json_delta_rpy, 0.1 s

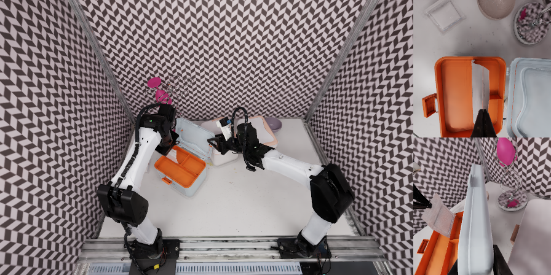R 393 60 238, 48 83 -29, 77 -56 -31, 24. L 353 252 242, 32 11 -94, 81 -54 21, 1. Camera -109 62 878, 63 2 -78, 0 -100 -3

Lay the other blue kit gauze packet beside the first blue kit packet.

{"right": {"grip": 0.19}, "left": {"position": {"x": -0.4, "y": 0.1, "z": -1.6}, "rotation": {"roll": 0.1, "pitch": 0.4, "yaw": -0.1}, "grip": 0.00}}
